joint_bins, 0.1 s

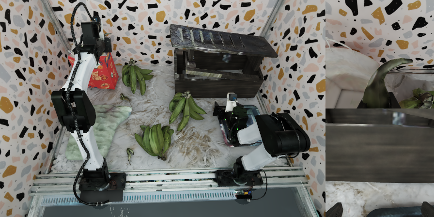R joints 4 88 10 62 6 -1, 352 -298 99, 96 -4 -27, -3 -100 4, 93. L joints 0 113 112 -26 -3 2, 586 311 314, 89 4 -45, 2 -100 -5, 22. Camera -179 46 851, 56 -2 -83, -3 -100 0

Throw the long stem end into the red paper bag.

128 128 128 128 128 128 255 137 136 137 130 137 128 47
